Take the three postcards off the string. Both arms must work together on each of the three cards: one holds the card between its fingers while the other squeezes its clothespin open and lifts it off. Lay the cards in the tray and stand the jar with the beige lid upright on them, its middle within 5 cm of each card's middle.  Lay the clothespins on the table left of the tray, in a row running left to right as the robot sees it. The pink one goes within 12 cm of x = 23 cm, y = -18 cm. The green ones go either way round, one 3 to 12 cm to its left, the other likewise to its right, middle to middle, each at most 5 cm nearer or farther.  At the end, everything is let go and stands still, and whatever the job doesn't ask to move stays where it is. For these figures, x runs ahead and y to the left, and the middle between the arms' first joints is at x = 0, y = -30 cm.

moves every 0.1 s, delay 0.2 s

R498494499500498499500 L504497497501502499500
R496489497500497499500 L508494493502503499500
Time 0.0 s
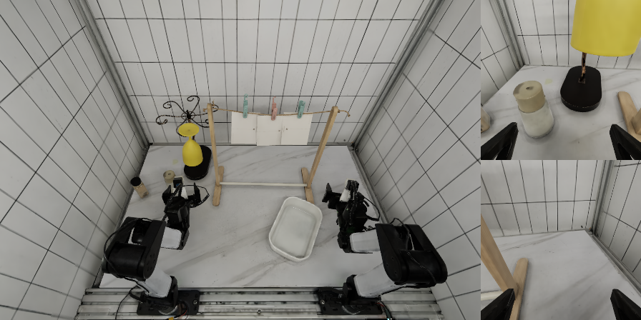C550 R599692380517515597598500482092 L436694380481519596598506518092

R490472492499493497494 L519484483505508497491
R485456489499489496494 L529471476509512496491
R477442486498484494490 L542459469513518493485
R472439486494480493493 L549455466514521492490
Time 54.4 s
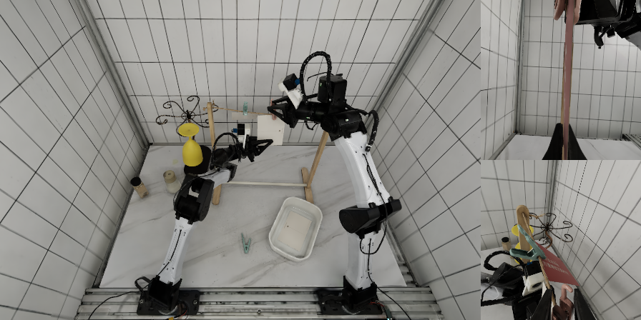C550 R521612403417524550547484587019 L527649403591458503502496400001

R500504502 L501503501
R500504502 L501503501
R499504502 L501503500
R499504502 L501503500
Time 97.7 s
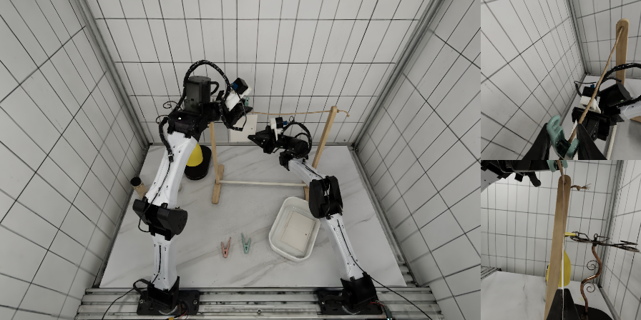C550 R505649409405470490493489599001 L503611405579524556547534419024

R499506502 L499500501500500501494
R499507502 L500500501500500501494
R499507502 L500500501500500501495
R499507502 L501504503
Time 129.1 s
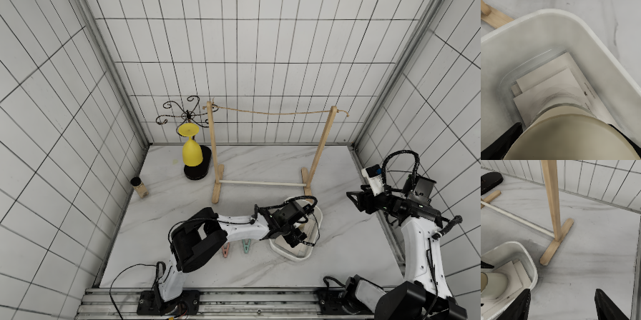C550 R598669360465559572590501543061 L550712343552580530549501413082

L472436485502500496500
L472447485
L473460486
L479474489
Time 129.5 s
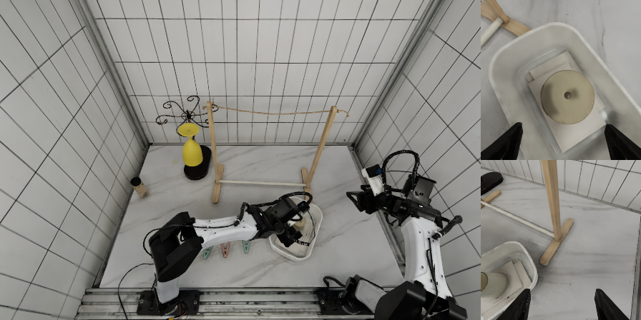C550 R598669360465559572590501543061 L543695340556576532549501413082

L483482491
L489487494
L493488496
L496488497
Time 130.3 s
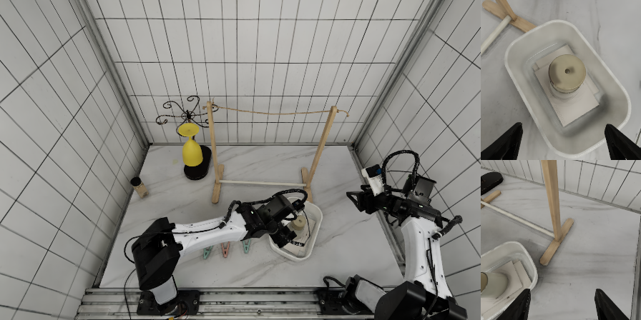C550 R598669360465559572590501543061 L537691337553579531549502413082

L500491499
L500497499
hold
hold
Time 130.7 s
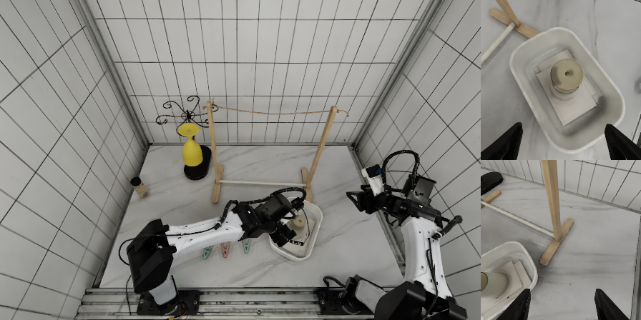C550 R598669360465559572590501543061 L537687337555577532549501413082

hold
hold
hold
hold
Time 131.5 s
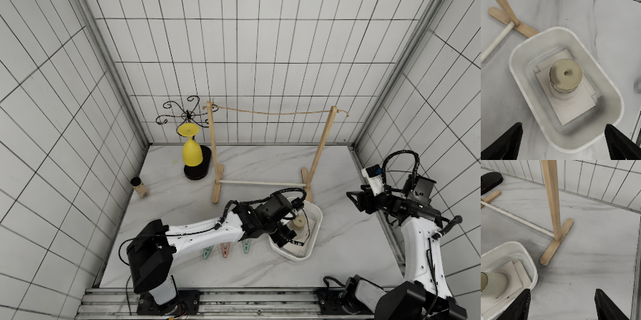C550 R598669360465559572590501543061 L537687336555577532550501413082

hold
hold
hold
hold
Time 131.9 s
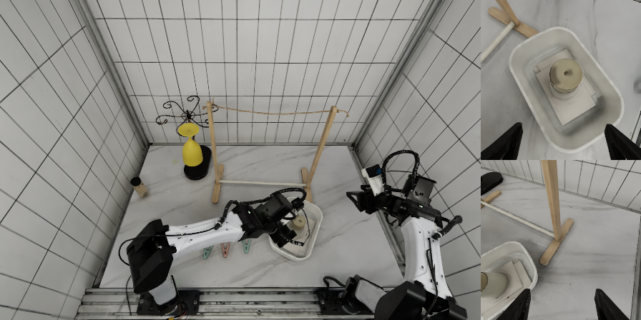C550 R598669360465559572590501543061 L537687336555577532550501413082

hold
hold
hold
hold
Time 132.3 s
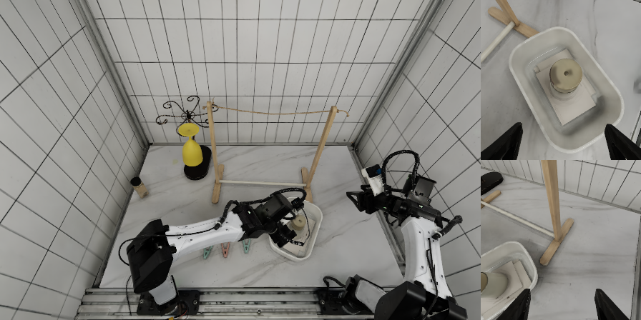C550 R598669360465559572590501543061 L537687336555577532550501413082

done
